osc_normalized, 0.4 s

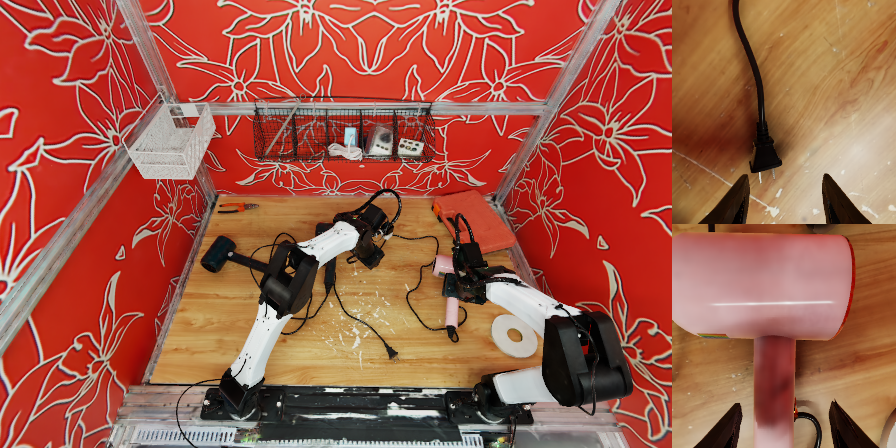R 295 -290 62, 38 -15 -91, -26 -96 5, 60. L 416 -34 50, 24 -27 -93, -75 -66 0, 52. Camera -151 65 889, 65 1 -76, 1 -100 -1

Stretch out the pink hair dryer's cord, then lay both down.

[0.000, 0.003, 0.353, -0.003, -0.003, 0.001, -0.85, -0.283, 0.427, 0.373, -0.003, -0.010, 0.188, -0.82]
